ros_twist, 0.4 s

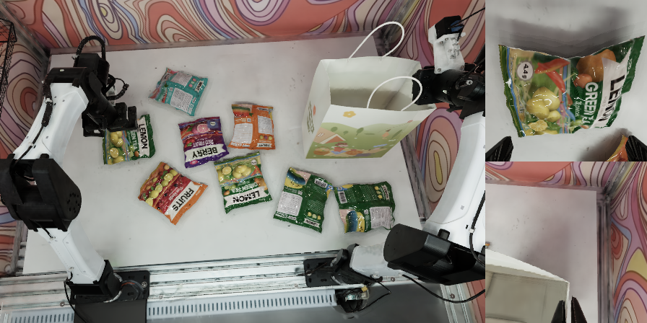R 378 -434 321, 66 2 -75, 6 -100 2, 4. L 407 277 93, -1 0 -100, 10 -100 0, 90. Camera 31 -43 890, 31 -2 -95, -7 -100 0

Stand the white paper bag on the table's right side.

right_twist: {linear: {x: 0.002, y: -0.018, z: -0.093}, angular: {x: 0.00, y: 0.01, z: -0.06}}
right_gripper: {position: 0.002}
left_twist: {linear: {x: 0.002, y: 0.003, z: 0.001}, angular: {x: 0.00, y: -0.01, z: 0.00}}
left_gripper: {position: 0.091}
